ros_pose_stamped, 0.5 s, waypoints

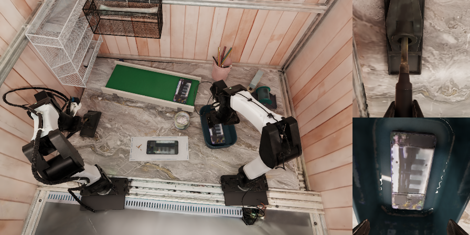R 247 -214 98, -2 -1 -100, 15 -99 0, 90. L 244 433 105, 17 -5 -98, -14 -99 3, 18. Camera -151 0 942, 46 -2 -89, -3 -100 0
right_pose: {position: {x: 0.2467, y: -0.2139, z: 0.0985}, orientation: {x: 0.997, y: 0.077, z: -0.011, w: 0.002}}
right_gripper: {position: 0.0896}
left_pose: {position: {x: 0.2438, y: 0.4335, z: 0.1051}, orientation: {x: 0.994, y: -0.071, z: 0.085, w: 0.020}}
left_gripper: {position: 0.0185}

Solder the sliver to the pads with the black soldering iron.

right_pose: {position: {x: 0.2458, y: -0.2141, z: 0.0987}, orientation: {x: 0.997, y: 0.076, z: -0.008, w: 0.003}}
right_gripper: {position: 0.0903}
left_pose: {position: {x: 0.2441, y: 0.4327, z: 0.0989}, orientation: {x: 0.995, y: -0.061, z: 0.082, w: 0.021}}
left_gripper: {position: 0.0000}
